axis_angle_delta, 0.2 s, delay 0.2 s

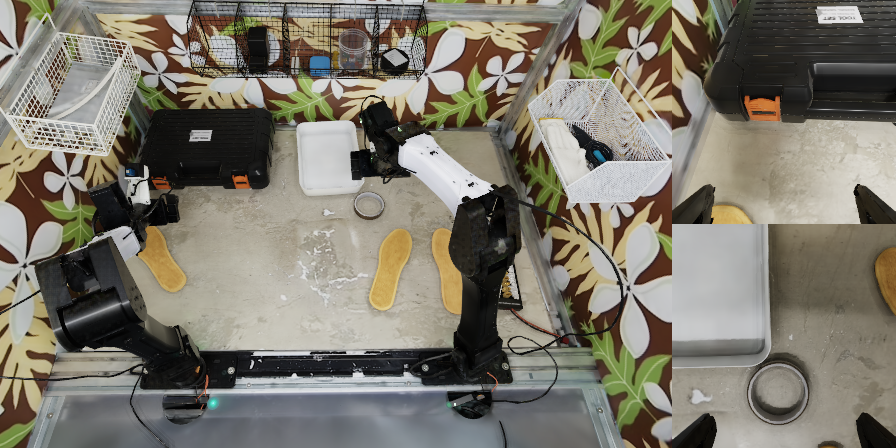R 455 -123 141, 45 2 -89, 6 -100 1, 88. L 391 431 103, 83 3 -56, 4 -100 0, 90. Camera -147 8 871, 52 -3 -85, -2 -100 2

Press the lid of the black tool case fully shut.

done
